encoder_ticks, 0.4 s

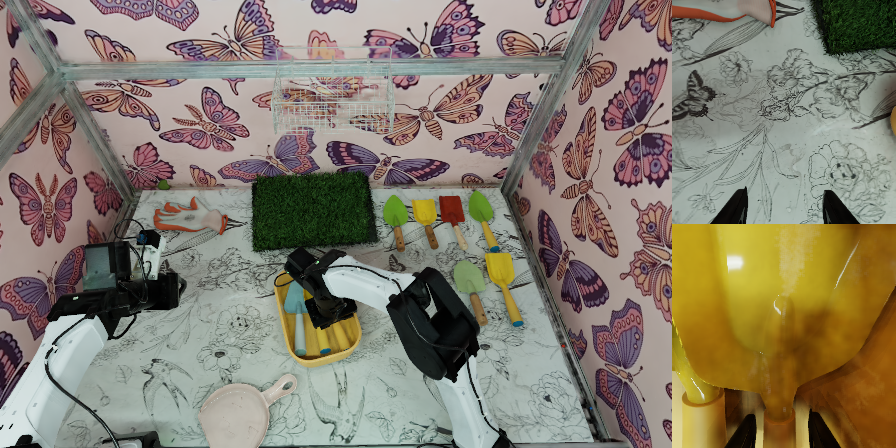R joints 44 121 88 -55 9 23, 309 -42 18, 12 -9 -99, 34 -93 13, 31. L joints 5 67 50 -35 12 5, 320 295 163, 62 -17 -76, -11 -99 13, 46. Camera -107 -40 888, 63 -1 -78, -2 -100 0
2544,3430,3052,1423,2154,2312,31,2102,2813,2622,1652,2189,2102,46

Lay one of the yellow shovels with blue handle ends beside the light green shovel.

2544,3427,3052,1423,2151,2307,32,2102,2813,2622,1652,2189,2102,45
